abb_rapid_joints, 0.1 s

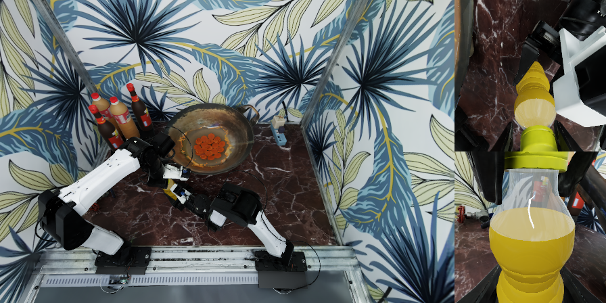R joints 61 131 48 84 5 -9, 254 154 90, 53 85 1, 84 -53 14, 58. L joints -30 85 79 -76 0 59, 245 161 178, 9 -7 -99, -100 -3 -9, 42. Camera -128 -67 902, 59 -2 -81, 2 -100 4
T_ROB_R: MoveAbsJ [61.2,130.9,48.0,84.1,4.7,-9.3], vmax, fine, tool0;
T_ROB_R: g_MoveTo 58.2;
T_ROB_L: MoveAbsJ [-30.4,85.5,79.2,-76.5,0.4,59.0], vmax, fine, tool0;
T_ROB_L: g_MoveTo 42.0;

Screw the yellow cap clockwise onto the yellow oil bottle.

T_ROB_R: MoveAbsJ [60.9,130.9,48.1,84.1,7.4,-9.3], vmax, fine, tool0;
T_ROB_R: g_MoveTo 17.3;
T_ROB_L: MoveAbsJ [-22.9,79.0,77.7,-75.4,10.3,54.9], vmax, fine, tool0;
T_ROB_L: g_MoveTo 42.6;
